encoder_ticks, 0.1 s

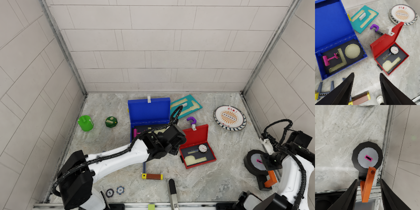R joints -41 59 49 -58 -3 -50, 177 -449 143, 31 -20 -93, 13 -96 24, 48. L joints -56 89 69 -33 -20 -26, 266 -3 172, 59 -27 -76, -41 -91 1, 57. Camera -122 66 886, 65 -1 -76, -1 -100 1
1577,2721,2611,1384,2008,1477,48,1412,3062,2827,1670,1815,1748,57

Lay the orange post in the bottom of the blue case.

1459,2735,2640,1259,1945,1447,48,1412,3062,2827,1670,1815,1748,56
